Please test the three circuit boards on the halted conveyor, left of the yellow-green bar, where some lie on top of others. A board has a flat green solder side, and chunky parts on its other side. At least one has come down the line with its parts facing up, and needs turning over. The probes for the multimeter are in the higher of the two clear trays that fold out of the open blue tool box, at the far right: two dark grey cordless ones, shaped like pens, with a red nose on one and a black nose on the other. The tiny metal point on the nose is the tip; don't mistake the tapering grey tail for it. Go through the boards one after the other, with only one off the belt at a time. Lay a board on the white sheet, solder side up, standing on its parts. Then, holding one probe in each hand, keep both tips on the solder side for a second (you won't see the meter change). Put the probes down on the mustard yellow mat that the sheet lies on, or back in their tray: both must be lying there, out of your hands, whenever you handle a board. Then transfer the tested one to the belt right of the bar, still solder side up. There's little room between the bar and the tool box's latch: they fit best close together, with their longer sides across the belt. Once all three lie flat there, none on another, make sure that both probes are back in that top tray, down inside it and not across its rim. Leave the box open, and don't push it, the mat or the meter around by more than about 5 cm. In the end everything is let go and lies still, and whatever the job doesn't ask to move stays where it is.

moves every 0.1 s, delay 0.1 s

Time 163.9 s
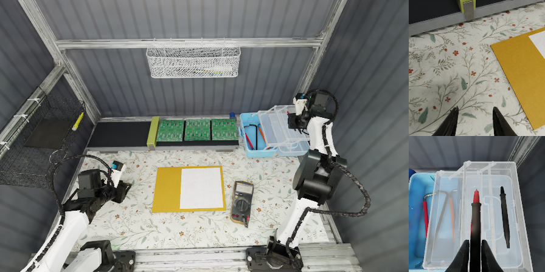C551 R601672410500574567600499501012 L416695344523571566594500467037

R494486506504498501490
R494489505504498501490
R495492503503499501490
R497497501
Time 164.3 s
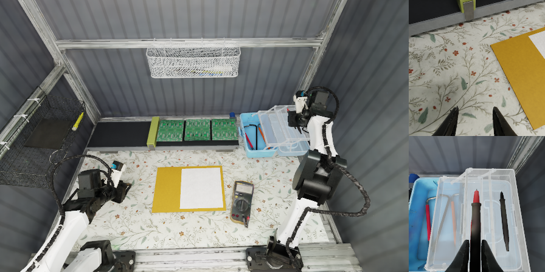C551 R601669412499572569600500502012 L416695344523571566594500467037

R499497501
R500497501
R500498500
hold
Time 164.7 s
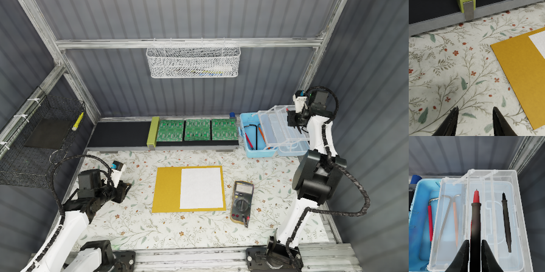C551 R600669412498572570600501502012 L416695344523571566594500467037

hold
hold
hold
R500500498
